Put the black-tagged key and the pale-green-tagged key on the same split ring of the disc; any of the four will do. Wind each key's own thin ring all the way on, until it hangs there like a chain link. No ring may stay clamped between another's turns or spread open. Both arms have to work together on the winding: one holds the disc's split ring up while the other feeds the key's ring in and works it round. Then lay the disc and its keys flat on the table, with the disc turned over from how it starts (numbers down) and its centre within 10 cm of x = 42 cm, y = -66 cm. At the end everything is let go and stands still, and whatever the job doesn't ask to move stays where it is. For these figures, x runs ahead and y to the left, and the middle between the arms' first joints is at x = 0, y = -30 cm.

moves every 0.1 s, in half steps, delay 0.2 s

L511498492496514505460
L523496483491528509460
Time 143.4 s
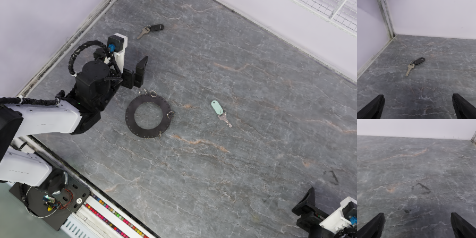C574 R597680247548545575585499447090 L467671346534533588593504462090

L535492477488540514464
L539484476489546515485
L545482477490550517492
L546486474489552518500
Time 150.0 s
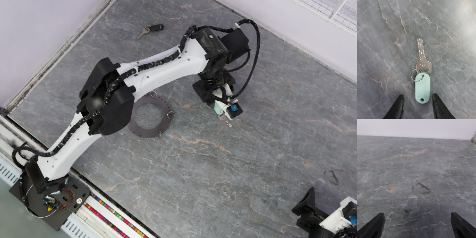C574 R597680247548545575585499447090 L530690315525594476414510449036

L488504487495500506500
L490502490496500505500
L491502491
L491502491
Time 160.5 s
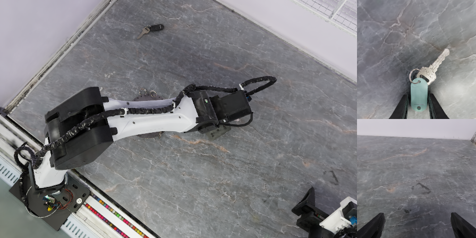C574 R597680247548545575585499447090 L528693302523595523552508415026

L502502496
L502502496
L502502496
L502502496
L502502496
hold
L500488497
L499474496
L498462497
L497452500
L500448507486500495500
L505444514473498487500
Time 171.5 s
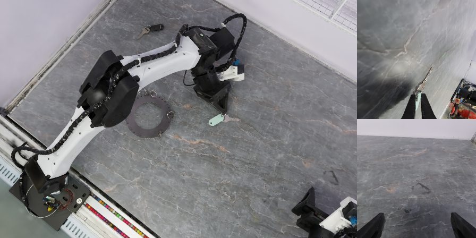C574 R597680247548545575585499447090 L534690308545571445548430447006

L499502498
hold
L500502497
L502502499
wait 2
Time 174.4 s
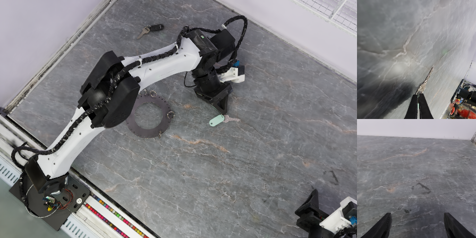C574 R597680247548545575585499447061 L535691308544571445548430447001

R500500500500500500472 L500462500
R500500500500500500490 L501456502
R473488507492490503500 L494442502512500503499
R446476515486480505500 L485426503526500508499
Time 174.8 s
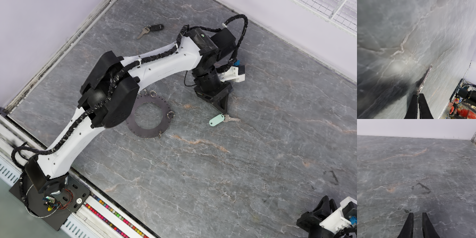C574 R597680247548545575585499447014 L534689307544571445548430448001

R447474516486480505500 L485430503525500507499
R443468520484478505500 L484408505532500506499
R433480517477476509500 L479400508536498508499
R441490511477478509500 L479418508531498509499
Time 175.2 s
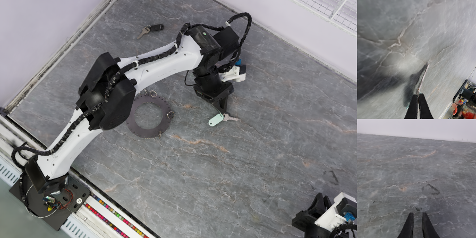C574 R591675249542547578589498453013 L533686307540577450551436442001

R438484510477476509500 L472414513534498510499
R433484510473474510500 L465412520537498510499
R439488508477478509500 L468420521533498508499
R434478508479476508500 L455412530537498503499
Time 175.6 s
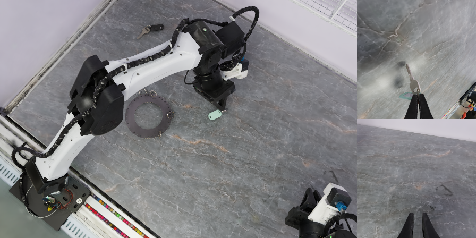C574 R583672252533554578593498462013 L531679307535585460554447435001

R432482505477476509500 L443412537541498502499
R439482505479478508500 L445422533537500500499
R437480509480478507500 L438428540539502499499
R436484507479478508500 L432436550539502499499
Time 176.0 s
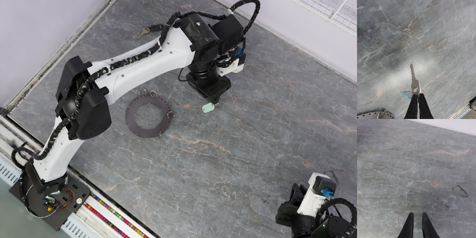C574 R572668255520563575597498476013 L524671310529592474557461428002

R434484508480478507500 L427444553537502500499
R429490512480476503500 L426436562542500499499
R425504513477476502500 L427432563545502497499
R428512513477478499500 L431434555543502498499
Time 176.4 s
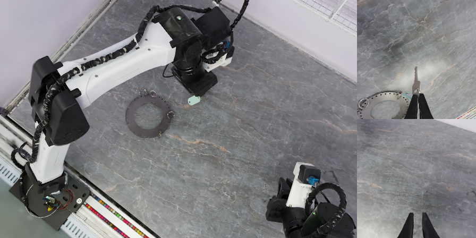C574 R563664258510568572599500487013 L514666314526596486558473423002

R430512516478480497500 L429436559545504497499
R430512519479480495500 L429438562546504499499
R435510520481482494500 L432444560543502498499
R434510521481482494500 L432446562534500495499
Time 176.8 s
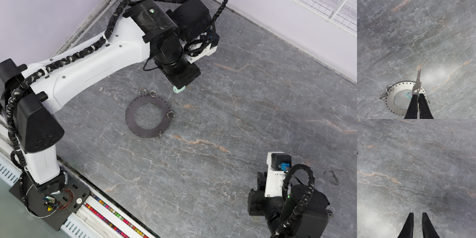C574 R549665262499575566600500502013 L504660320524597502558487419002

R433510520481482494500 L432450562527500493499
R437510519481482494500 L435456560521498492499
R434510518481482494500 L434460556519500491499
R433512520481482494500 L435462553516500491499
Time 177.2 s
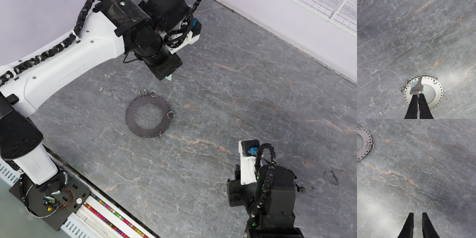C574 R537666266493580560599498515013 L493657327524596512559496419002

R434512518481482494500 L441462548516502491499
R431514518481482494500 L438462548515502489499
R431514518478482494500 L439462545515502489499
R436514514480482493500 L444464541515502489499
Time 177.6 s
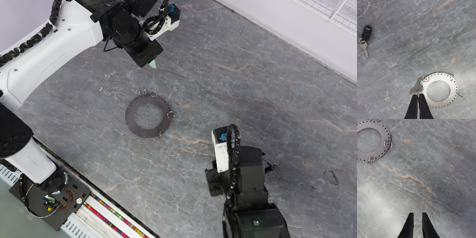C574 R526667271488583554597498525013 L483656334524596515561497421002

R433514514480480493500 L440462544515502489499
R432516512477480492500 L440462544515502489499
R437516512479480491500 L445462543515502489499
R434520511477476492500 L439462545516502488499
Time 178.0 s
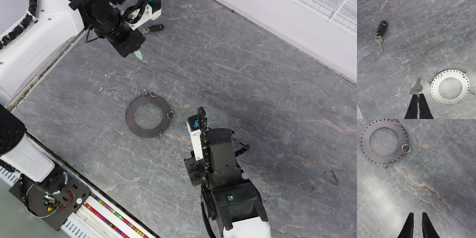C574 R513668276483587546593499536013 L472655341525595517563497423002

R436524507476474491500 L435462547516504488499
R446524505477478492500 L445462543516504488499
R451530501481484494500 L467462529516506491499
R459532495484490495500 L495464516515508494499
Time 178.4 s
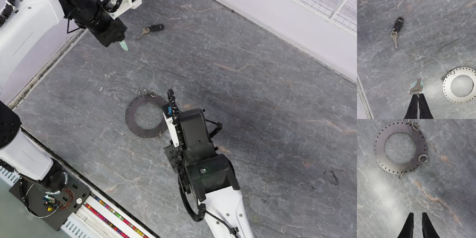C574 R502670282482590539589498546013 L461655348527594519566496425002

R463532497488494497500 L505464511514508495499
R472524496489496498500 L507464510514506495499
R480522497490500497500 L505464511512504493499
R486518501492502499500 L505464511512504493499
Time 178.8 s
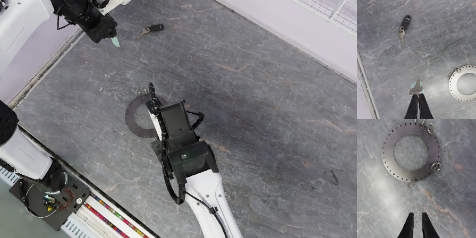C574 R495674284481592534586499551013 L458655350528594520565496425002

R486518501493502498500 L504466509512504493499
R487520499493500498500 L503472508511502495499
R487520499493500498500 L501480504508500497499
R487518502493500498500 L500490503
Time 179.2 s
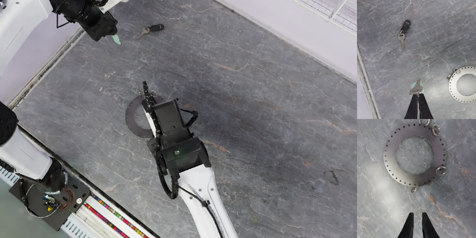C574 R492676285481592533586500551013 L458653351530593521564497423002

R486516505
R490514503
R495512496
R500510493495502496500
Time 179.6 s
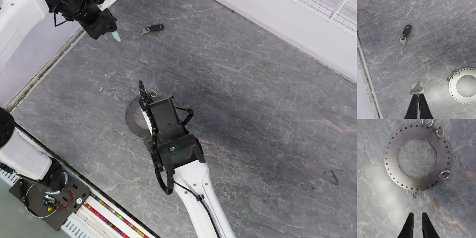C574 R490678287480593532586500552013 L459650351531592524564499423001

R500508493
R500508493
R499508491
R501508492
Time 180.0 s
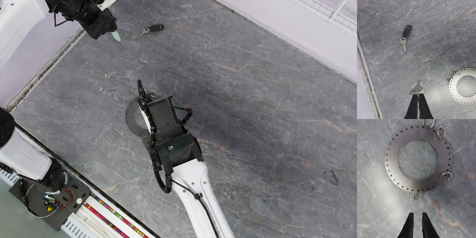C574 R489678287480593532586500552013 L459650351532592524564499423001

R502506493
R504504495
hold
hold
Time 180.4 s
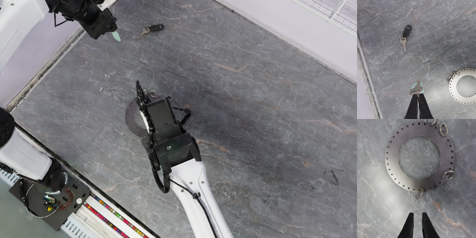C574 R489679286481593531586500551013 L459650351532592524564499423001

hold
hold
hold
R500500503499512508500
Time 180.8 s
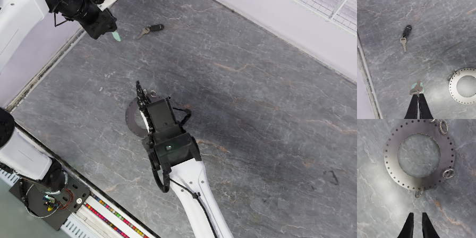C574 R489679286482594530586500551013 L459650351532592524564499423001

R500504503498526514500
R502506503495538521500
R504508505495544524500
R503510500494546526500
R502504503496548528500
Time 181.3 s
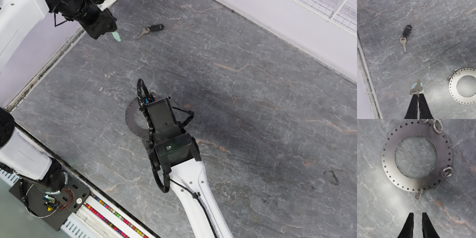C574 R489679286482593531590503543013 L459650351532592524564499423001

R504500505497550530500
R503490508500550530500
R503486510501550532500
R503482510502550530500
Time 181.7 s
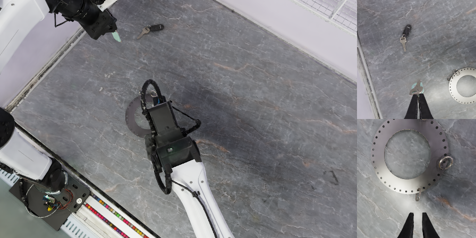C574 R489684286480593530597514519013 L459650351531592524564499423001

R499480513506536525500
R499480516509524519500
R496482515508512514500
R496484515508506511500
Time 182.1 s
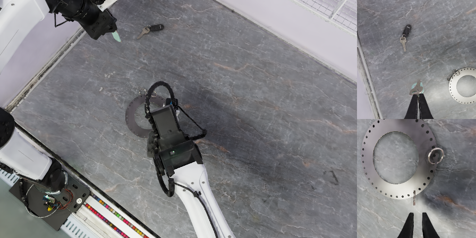C574 R490687286479592532597523497013 L459650351531592524564499423001

R497488512506502508500
R500490510505502506500
R500490507505500506500
R500490507506500505500
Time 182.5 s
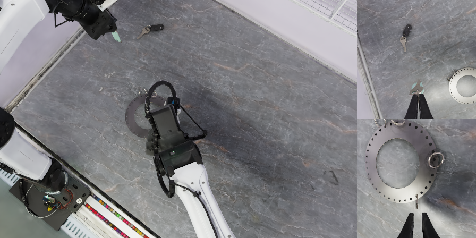C574 R489686288478591534596526494013 L459650351531592524564499423001

R500490507506500505500
R500490507505500504500
R502494503
R503494500
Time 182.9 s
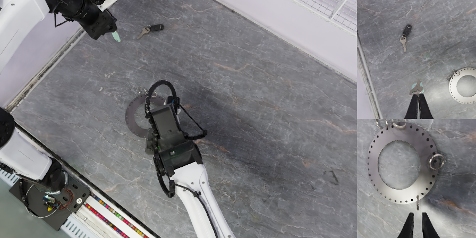C574 R489686288477591535596527494013 L459650351531592524564499423001

R503496498
R502492499
R500490500
R498488501
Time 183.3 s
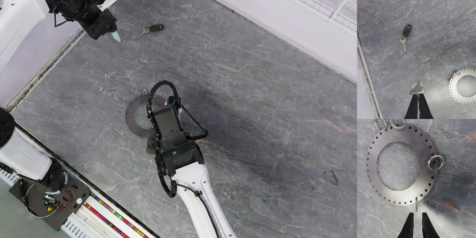C574 R489687288477590536596527494013 L459650351531592524564499423001

R498488501
R500492500
hold
hold
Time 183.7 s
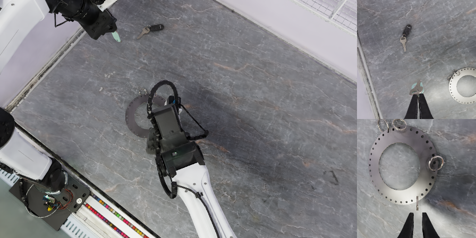C574 R489685288476590537596528494013 L459650351531592524564499423001

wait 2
R498506501
R497510502
R498514504
R496518505
R495520506
R495524506
R495530506
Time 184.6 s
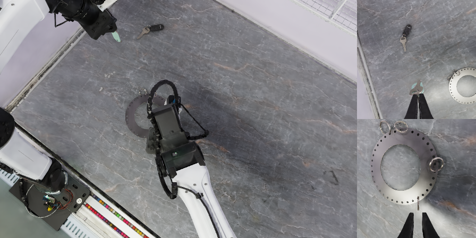C574 R489685289476590537596528494013 L459650351531592524564499423001

R495534506
R492538506
R492542506
R495542504
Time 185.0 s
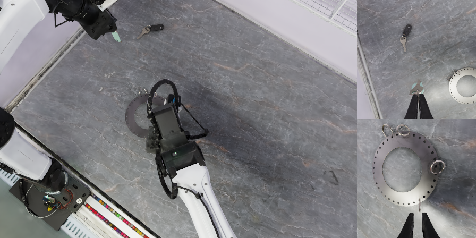C574 R489684290475589539596529495013 L459650351531592524564499423001

R495538504
R495534504
R495532504
R497532502
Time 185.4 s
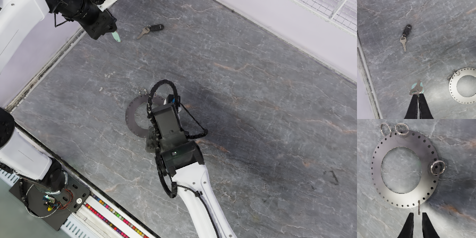C574 R488686290475589538596529495013 L459650351531592524564499423001

R497532502
R497528502
R498514504
R498498507
R496488508
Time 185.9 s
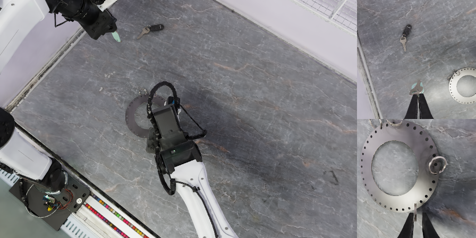C574 R489691289476590536596527494013 L459650351531592524564499423001

R498490507
R498494501
hold
hold
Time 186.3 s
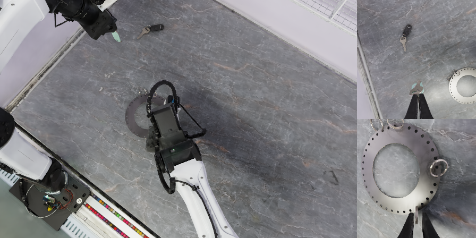C574 R488690290476590537596528494013 L459650351531592524564499423001

R499496498
R499496498
R499496498
R499496498
R499496498
R499496498
R499496498
R499496498
R499496498
R499496498
R500496497
R502496499
R502496499
R500496500
R500496500
R500496500
R501494502
R501494502
R501494502
R500494503
R500494503501500502487
R500494503501500502487
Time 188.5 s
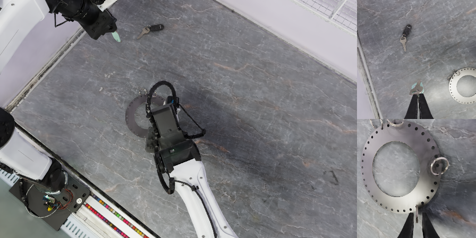C574 R488690290476590536596528494013 L459650351531592524564499423001

R501496502
R501496502
R501496502
hold
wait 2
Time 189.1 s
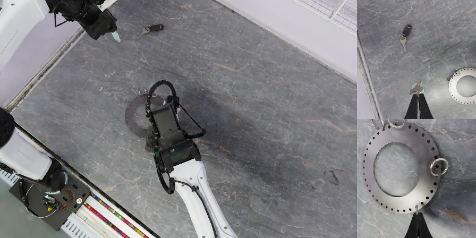C574 R488690290476590536596528494002 L459650351531592524564499423001

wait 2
R500496500
R498490501
R498484501
R500480503
R500480503
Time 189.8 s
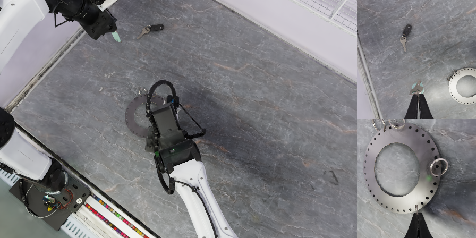C574 R488689290476590536596528494002 L459650351531592524564499423001

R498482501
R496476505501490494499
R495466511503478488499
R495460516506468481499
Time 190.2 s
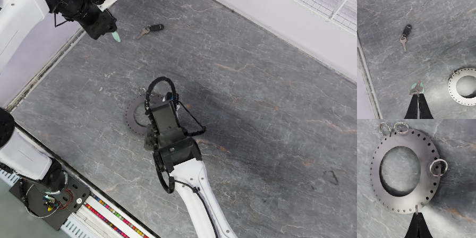C574 R488686291476590537596528494002 L459650351531592524564499423001

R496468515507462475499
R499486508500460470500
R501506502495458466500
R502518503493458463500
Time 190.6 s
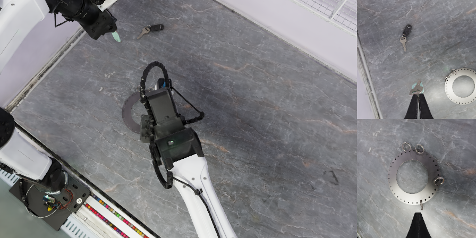C574 R486672296474587542597525509000 L459650351531592524564499423001

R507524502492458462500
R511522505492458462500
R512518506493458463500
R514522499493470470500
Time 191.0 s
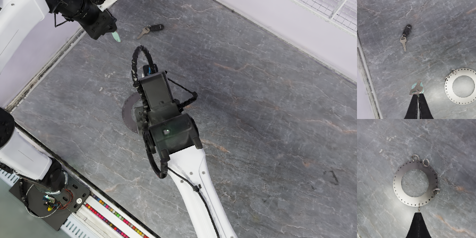C574 R485663300476587543595513528000 L459650351531592524564499423001

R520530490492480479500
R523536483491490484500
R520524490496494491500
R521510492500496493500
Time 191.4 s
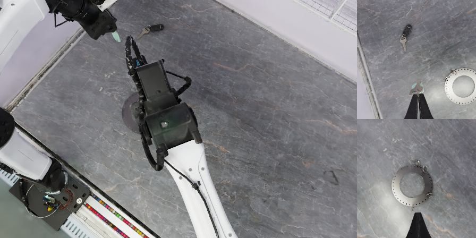C574 R485658302478588543591503541000 L459650351531592524564499423001

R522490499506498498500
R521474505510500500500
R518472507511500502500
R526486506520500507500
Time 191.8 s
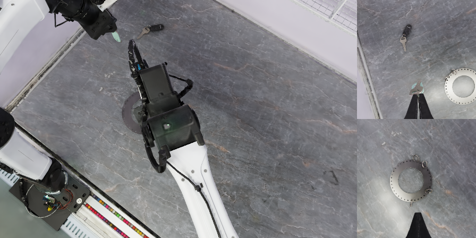C574 R486658300479589541590502543000 L459650351531592524564499423001

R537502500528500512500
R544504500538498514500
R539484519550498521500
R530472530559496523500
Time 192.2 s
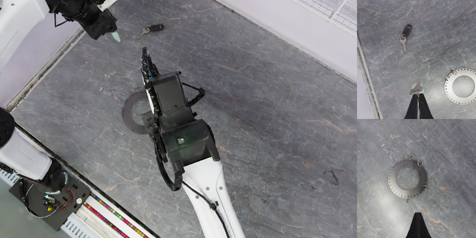C574 R492655296477585548591502541000 L459650351531592524564499423001

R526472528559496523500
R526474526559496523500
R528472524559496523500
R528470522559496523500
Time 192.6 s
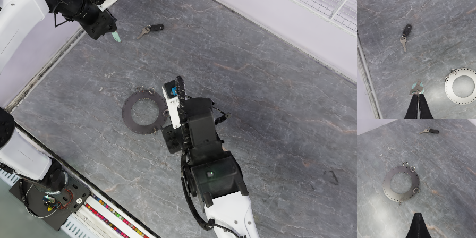C574 R500654295470570564591502541000 L459650351531592524564499423001

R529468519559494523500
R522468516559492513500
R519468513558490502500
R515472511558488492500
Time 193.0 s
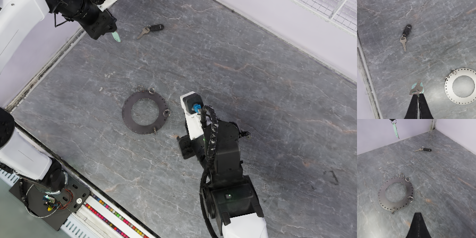C574 R505654295465554577591502540000 L459650351531592524564499423001

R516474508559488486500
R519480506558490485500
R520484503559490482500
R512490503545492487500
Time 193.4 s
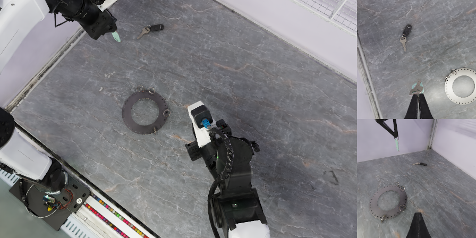C574 R510652295461533586590491544000 L459650351531592524564499423001

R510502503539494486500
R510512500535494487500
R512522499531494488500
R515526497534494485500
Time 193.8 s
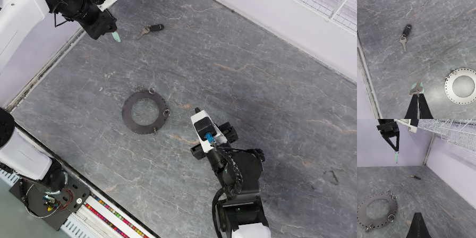C574 R512648296460515590587476543000 L459650351531592524564499423001

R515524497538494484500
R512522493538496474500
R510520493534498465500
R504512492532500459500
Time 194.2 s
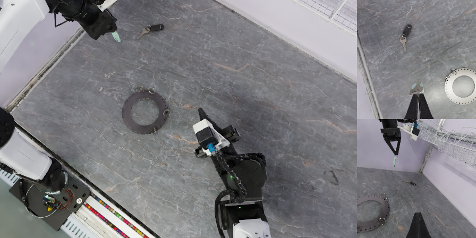C574 R514649296458505591585466541000 L459650351531592524564499423001

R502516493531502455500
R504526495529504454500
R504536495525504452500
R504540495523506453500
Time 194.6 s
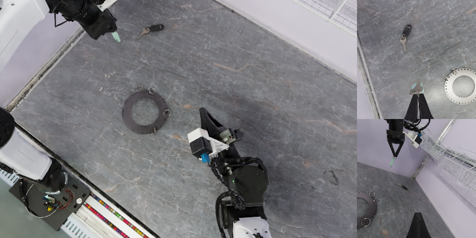C574 R514646296457496590575443533000 L459650351531592524564499423001

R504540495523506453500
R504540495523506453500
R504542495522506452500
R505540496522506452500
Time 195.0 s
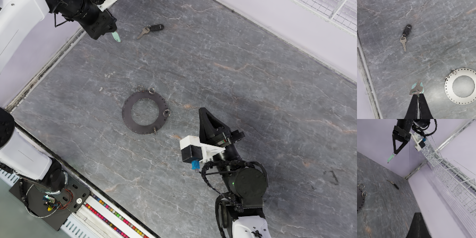C574 R514646296457492590561424523000 L459650351531592524564499423001

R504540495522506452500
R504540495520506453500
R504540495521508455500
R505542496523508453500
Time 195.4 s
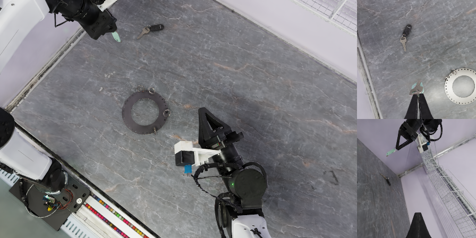C574 R514646296457490590546412513000 L459650351531592524564499423001

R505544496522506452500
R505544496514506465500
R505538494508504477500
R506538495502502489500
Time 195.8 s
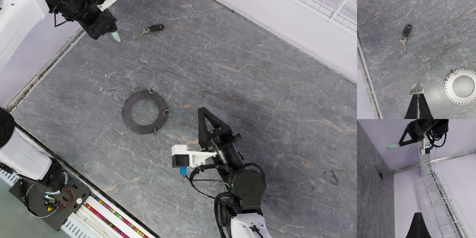C574 R514647296456488589524403499000 L459650351531592524564499423001

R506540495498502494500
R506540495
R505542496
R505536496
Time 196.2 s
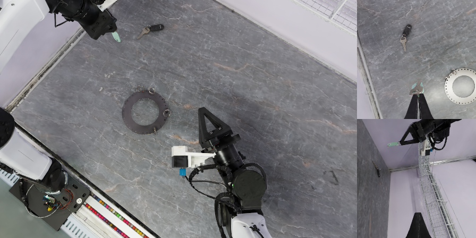C574 R514647296456487589518402495000 L459650351531592524564499423001

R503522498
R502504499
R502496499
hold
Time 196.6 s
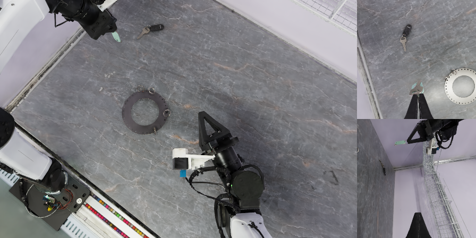C574 R515652295456490589516401497000 L459650351531592524564499423001

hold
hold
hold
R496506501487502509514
